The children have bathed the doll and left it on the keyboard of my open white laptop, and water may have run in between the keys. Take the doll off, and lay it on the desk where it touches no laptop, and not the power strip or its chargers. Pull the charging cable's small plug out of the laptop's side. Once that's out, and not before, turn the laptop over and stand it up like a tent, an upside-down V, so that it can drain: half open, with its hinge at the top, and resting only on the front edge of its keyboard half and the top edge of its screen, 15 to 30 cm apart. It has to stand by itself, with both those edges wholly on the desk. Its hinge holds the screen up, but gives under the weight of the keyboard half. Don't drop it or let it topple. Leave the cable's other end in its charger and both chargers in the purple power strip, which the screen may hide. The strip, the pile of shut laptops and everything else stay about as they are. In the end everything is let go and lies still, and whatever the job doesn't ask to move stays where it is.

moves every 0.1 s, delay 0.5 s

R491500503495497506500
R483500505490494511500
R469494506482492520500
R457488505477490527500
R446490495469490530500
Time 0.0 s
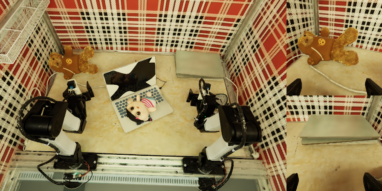C558 R584698385512528595599498488094 L418688385474508596596493527093

R442499483461491531500
R439503470454494528500
R439501462450497525500
R437496456448500520500
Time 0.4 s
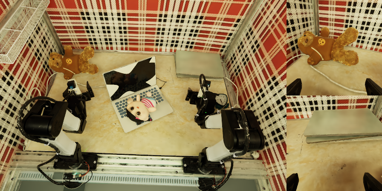C558 R580696387505536593599508491094 L418688385474508596596493527093

R438496453447502515500
R439506451444504508500
R441512450443506503500
R443518453443508498500
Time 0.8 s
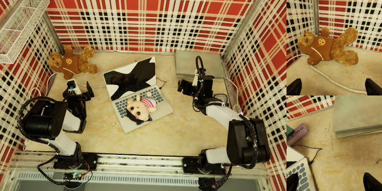C558 R562688389483558579594534495094 L418688385474508596596493527093

R446521455444509495500
R461522459453509493500
R475520462461508493500
R493511467473507494500
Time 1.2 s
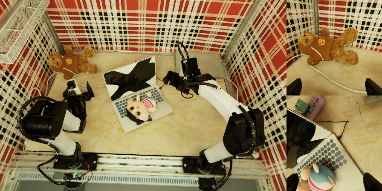C558 R539682384468582548587545481094 L418688385474508596596493527093

R500501477483505497500
R503497483490503498500
R502497488494501499500
R501497492496501499500
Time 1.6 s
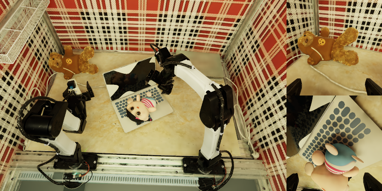C558 R518690377471596504586528457094 L418688385474508596596493527093

R501497493496500499500
R500497494
R500499496
R500502497
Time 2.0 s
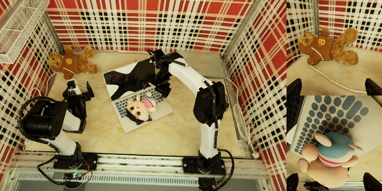C558 R518691373473596494585521451094 L418688385474508596596493527093

R500503498
R499502500
hold
hold
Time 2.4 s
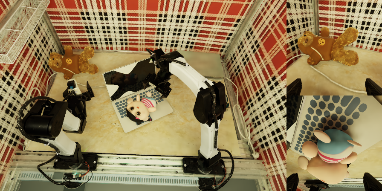C558 R518689372472596492584520450094 L418688385474508596596493527093

hold
hold
R497512499
R495523497501501500500
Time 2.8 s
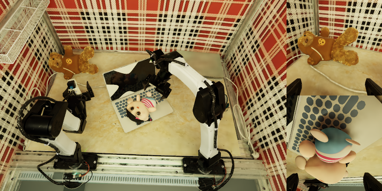C558 R518690371473596490585519450094 L418688385474508596596493527093

R493537493
R492543493
R489542498503502501500
R487541502504502502500
R488534504504502502500
R491529504503501502500
R494522503
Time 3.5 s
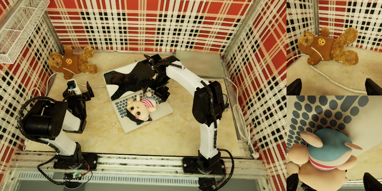C558 R517698368475596488585516450094 L418688385474508596596493527093

R495517502
R497513500500501500494
R498509500501501500494
R498509500501501500488
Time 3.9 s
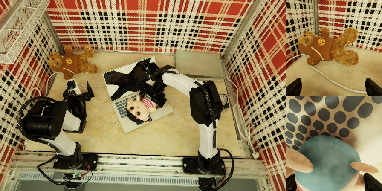C558 R514708367474596490584518449094 L418688385474508596596493527093

R499508500501500500488
R499507499500500500488
R500506499500500500488
R500506499500500500494
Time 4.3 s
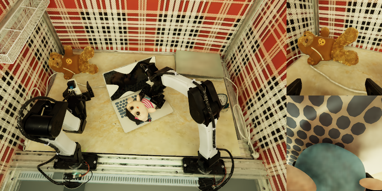C558 R513711368473596491584519449088 L418688385474508596596493527093

R500506499500500500494
R500495498500500500494
R501485496500500500504
R502473494
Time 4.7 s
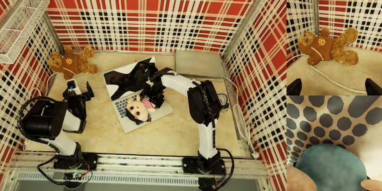C558 R513711368473596491584519449081 L418688385474508596596493527093

R503461492
R503463493
R503466496
R504471499
R503474500
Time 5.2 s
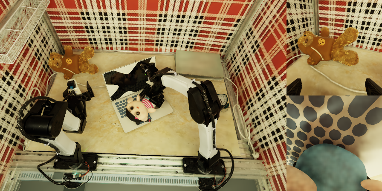C558 R513711368473596491584519449081 L418688385474508596596493527093

R502474501503500502500
R502474502503500502500
R501477502503500502500
R502485502
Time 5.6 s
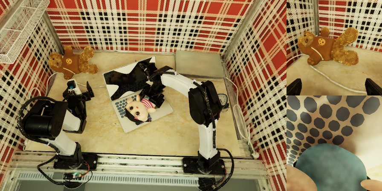C558 R513708366474596489584517449081 L418688385474508596596493527093

R503496500
R502503500
R501504500
R500504500
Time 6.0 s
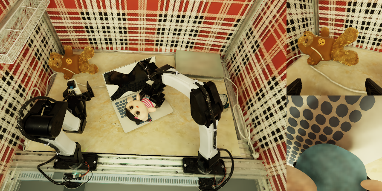C558 R512703366473596491584519449081 L418688385474508596596493527093

R500504501
R500504501
R500504501
R500504500
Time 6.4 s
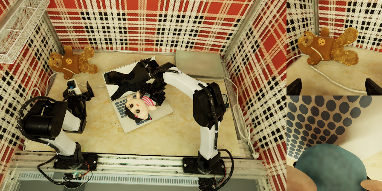C558 R513701366473596491584519449081 L418688385474508596596493527093

R500504500
R501504500
R501504500
R513502497500494499500
R525501494500487498500
R547500488500479496500
R563495484500472496500
R572489480501470497500
R573484479503468498500
R573486477503469498500
R572491476502469498500
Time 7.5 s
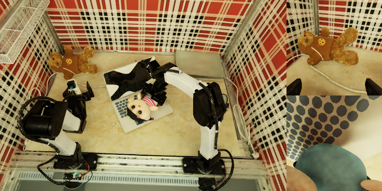C558 R518703366475596488588518457081 L418688385474508596596493527093

R572496476500470498500
R572499476500471498500
R571501475499470498500
R571502473499469499500
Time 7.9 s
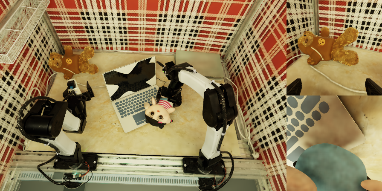C558 R538702362481597484596515476081 L418688385474508596596493527093

R569504472498466500500
R568506471497464502500
R563513470496461504500
R558519470495460506500
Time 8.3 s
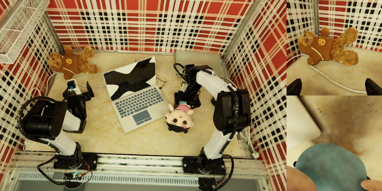C558 R563702355487597480599513502081 L418688385474508596596493527093

R537524478496468506500
R519528486497476504500
R506524492498485503500
R500518494498491502500
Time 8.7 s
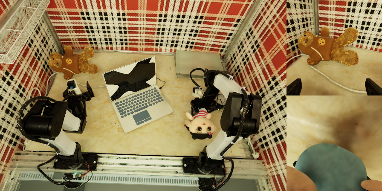C558 R586705348492596475595515528081 L418688385474508596596493527093

R500509495499495501500
R499508496499496501500
R499507496499497501514
R499507496498498501512
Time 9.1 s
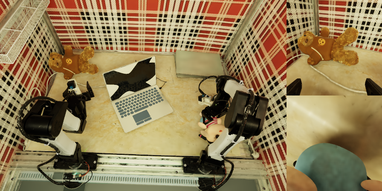C558 R595713343494596471585520549081 L418688385474508596596493527093

R499507495498498501508
R498506494
R498505494
R498504494
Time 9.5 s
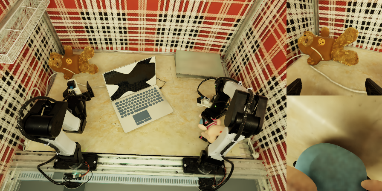C558 R595713343494596471583521552084 L418688385474508596596493527093

R498503494
R497502494
R498491498
R498480501
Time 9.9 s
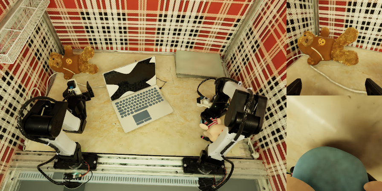C558 R596714343495596472582520553092 L418688385474508596596493527093

R499461507
R500443513
R501450512
R499467503
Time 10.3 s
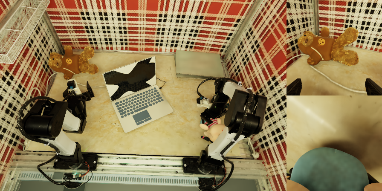C558 R596715343495596472582520554092 L418688385474508596596493527093

R496483493
R497487495
R498488499
R498489501
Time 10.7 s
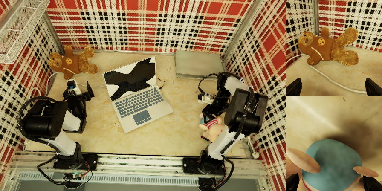C558 R597707347495595471582521554092 L418688385474508596596493527093

R499489503503501499500
R500491504503501499500
R500492504504501499500
R500494503503501499500
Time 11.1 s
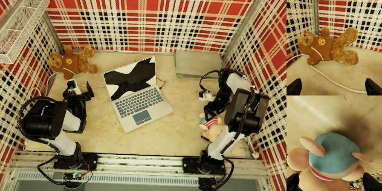C558 R596703346494594468581523553092 L418688385474508596596493527093

R500497502
hold
hold
hold
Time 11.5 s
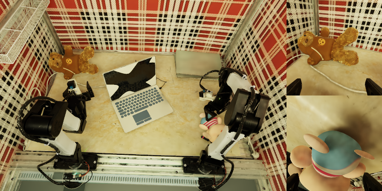C558 R596702346493594468581524553092 L418688385474508596596493527093

R498487504502498501500 L512502495495506502500
R496473508504497502500 L524505491489511504500
R484471519512489506494 L543510482481520507487
R473476525519482510494 L555519476475527510487
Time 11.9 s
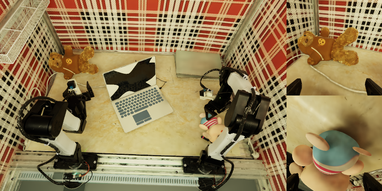C558 R596700346494595470582522553092 L418688385474508596596493527093

R459488533522476514476 L561535470468531514476
R451496545524474516479 L561549467463532518483
R447506556521475516467 L560551467462533520476
R446510563519477516478 L558541469465534520484
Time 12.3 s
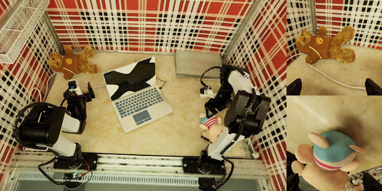C558 R596696349494596473581520555091 L422686383479511597598495522090

R448515567514477515476 L556529474467534518484
R449520567510475513487 L555523477467533516492
R450522565509471512490 L553522486465531513495
R450522562509466512500 L551523491462529510500
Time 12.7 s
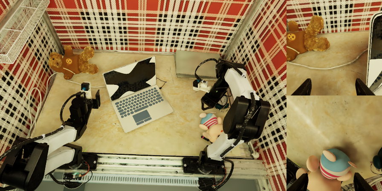C558 R584691358487599491566516574061 L440689374506529595599508491061

R454522555510463511500 L540522495466522506500
R458522548510460511500 L530518495471516502500
R463523537509459510500 L516512491481510500500
R466523530509458510500 L509506490488507499500
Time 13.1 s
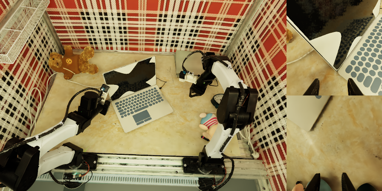C558 R566694380474597499541512591031 L461696368530562572585516450041

R467527521510458510500 L504501491494504499500
R466530514510458510500 L504498495497503499500
R468533502507468507500 L504496498498502499500
R471534495504478505500 L504495500
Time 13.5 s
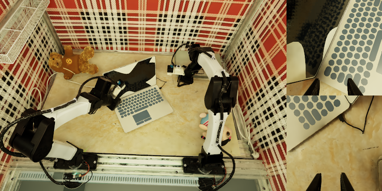C558 R554698397467594500510504599029 L471702369535581548575506435040

R481527493501488504500 L503495501
R490520498501493503500 L502497501
R497512504502497503500
R500511504501498502500
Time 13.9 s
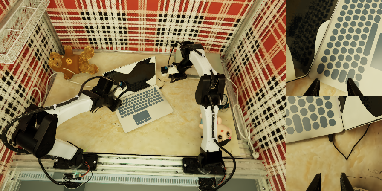C558 R543705406459591496468490594029 L472704367536584540573501432040

R501511502
R501511501
R500511500
R501510500
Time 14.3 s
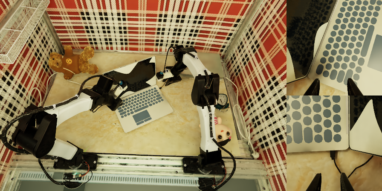C558 R537709404458591493459488590029 L473702367538584539572500431040

R501508500
R501507500
R502505499
R502502500
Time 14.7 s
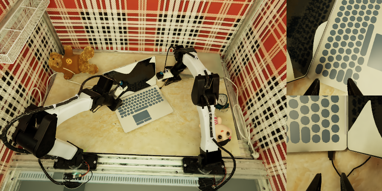C558 R537709404457590493458487590029 L473703366538584539572499431040

hold
hold
hold
hold
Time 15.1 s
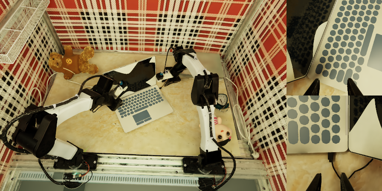C558 R537711404457590492457487590029 L473703367538584539572499431040

hold
hold
R497505499 L500509501
R494510498 L501519501
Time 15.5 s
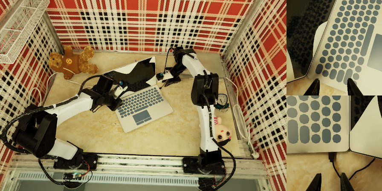C558 R537712404457590492458488590029 L473703367538584539572499431040

R491516497 L501529501
R488519497 L499538499
R487518499 L499538499
R484518499 L500533501
R485516498 L501524503504500499500
R487514498 L500519503504500499500
R491508500 L500516502503500499500
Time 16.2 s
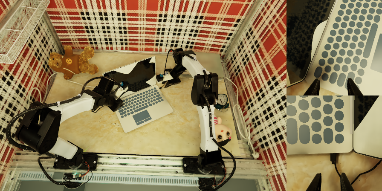C558 R537716403457590491458489590029 L473709367537585538572499431040

R493503501 L499515500
R494501500 L498514498
R494501499 L496516495
R494501499500500500471 L495516492
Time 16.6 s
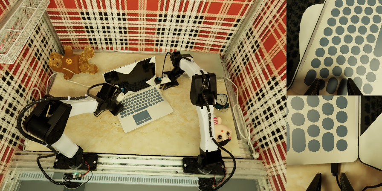C558 R534720402457590492457488590029 L473719367538585537572499431040

R494501499500500500471 L494516489497500502500
R494501497500500500490 L493515488496500503500
R495501497499500500492 L493515488496500503500
R495501497499500500492 L493516488496500503500
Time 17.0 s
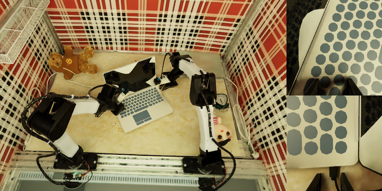C558 R534721403457590492458488590029 L475719370540582541572500430040

R495501497499500500492 L493516488496499503500
R496501497 L493515488496499503500
R496501497 L492515488495499503500
R500502500500500499492 L491516488495499503500
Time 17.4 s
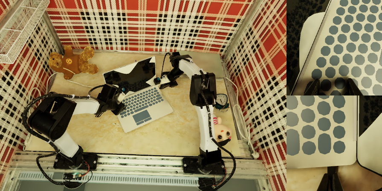C558 R534721403457590493458487590008 L475719370540581542572500430040

R503502502501501498492 L491515488495499503500
R506502504502501498492 L491515487495499503500
R508502505502502497492 L490516487495499504500
R511502507502502497492 L490515487495499504500
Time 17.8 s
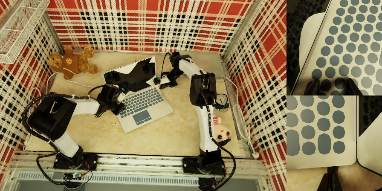C558 R534721403457590493458487590008 L475719370541581542572500430040

R513502508503502496492 L490515487495499504500
R515502510503503496492 L489515486495499504500
R515503510504503496492 L489516486495500504500
R515503509503503496492 L489515486495500504500
R515503509503502496492 L489515486495499504500
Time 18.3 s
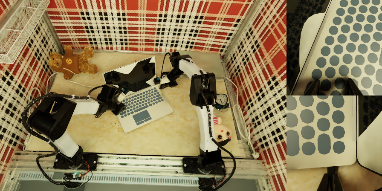C558 R534721403457590493459487590008 L475719370541581543572500430040

R515503509503502496492 L489516486494499504500
R515503509503502496492 L489516486494499504500
R515502509503502496492 L489516486494499504500
R514502508503502496492 L489516486494499504500
R512502507503502496492 L489516486494499504500
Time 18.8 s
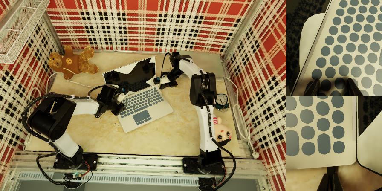C558 R534721403457590493459487590008 L475719370541580543571501430040

R511502507503502496492 L489515486494499504500
R511502507503501497492 L489516486494499504500
R511502507502501497492 L489515486494499504500
R511502507502501497492 L489515486494499504500
R510502506502501497492 L489515486494499504500
R510502506502501497492 L489516486494499504500
R510502506502501497492 L489516486494499504500
